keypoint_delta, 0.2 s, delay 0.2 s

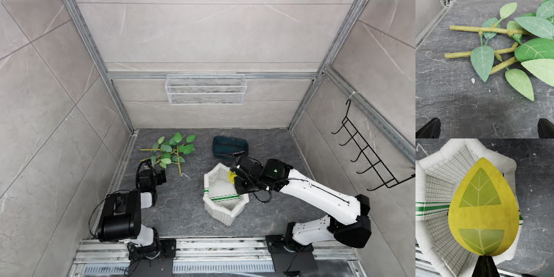R 146 669 317, -17 93 33, 97 10 23, 3. L -300 844 474, -21 52 83, 97 4 22, 93. Camera 902, 1 76 65, 100 -1 0

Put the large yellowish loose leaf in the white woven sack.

R454541506526513475517510471 L530468525511533473510538476
